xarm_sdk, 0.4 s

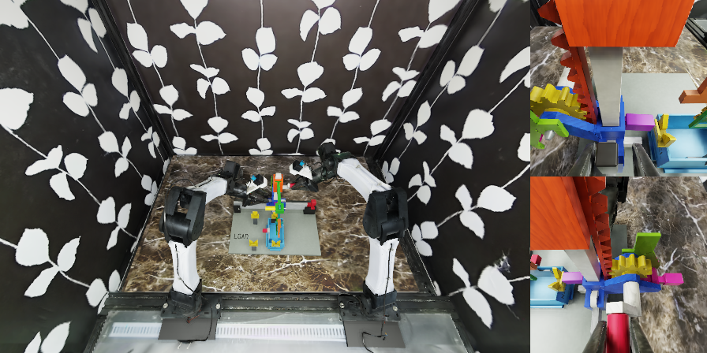R 415 -63 168, 1 78 -63, 100 -1 0, 16. L 377 56 129, -2 -91 -41, -100 1 3, 29. Camera -124 59 883, 63 0 -77, 1 -100 1
right.set_servo_cartesian([415.1, -63.1, 167.7, 179.9, -51.2, 89.6])
right.set_gripper_position(151)
left.set_servo_cartesian([376.9, 55.7, 128.8, 176.2, -66.0, -87.3])
left.set_gripper_position(268)

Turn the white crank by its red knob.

right.set_servo_cartesian([415.7, -62.4, 168.2, 179.5, -51.6, 90.0])
right.set_gripper_position(119)
left.set_servo_cartesian([381.6, 69.0, 135.8, 180.7, -65.9, -91.3])
left.set_gripper_position(277)
